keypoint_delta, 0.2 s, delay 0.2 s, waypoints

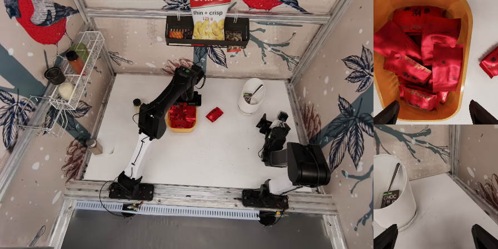R 430 841 526, 34 17 93, 93 8 -35, 85. L 4 845 609, 0 100 10, 100 0 -3, 83. Camera 974, 0 86 51, 100 0 0

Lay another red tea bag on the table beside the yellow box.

R500500500 L500501500503502497494500498
